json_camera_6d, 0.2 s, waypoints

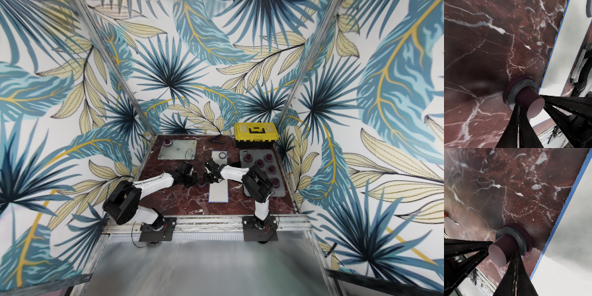R -116 236 890, -53 48 70, 84 15 53, 0. L -173 240 881, 43 37 82, 85 -47 -23, 0. Camera 888, 2 -62 -79
{"right": {"position": [-0.116, 0.236, 0.890], "rotation": [-0.147, -0.867, 0.476, 0.837, 0.147, 0.527], "gripper": 0.000}, "left": {"position": [-0.173, 0.240, 0.881], "rotation": [-0.300, -0.802, 0.516, 0.853, -0.467, -0.231], "gripper": 0.000}}

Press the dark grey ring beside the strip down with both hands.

{"right": {"position": [-0.123, 0.236, 0.893], "rotation": [-0.144, -0.878, 0.456, 0.829, 0.145, 0.541], "gripper": 0.000}, "left": {"position": [-0.170, 0.241, 0.890], "rotation": [-0.314, -0.810, 0.495, 0.845, -0.477, -0.243], "gripper": 0.000}}
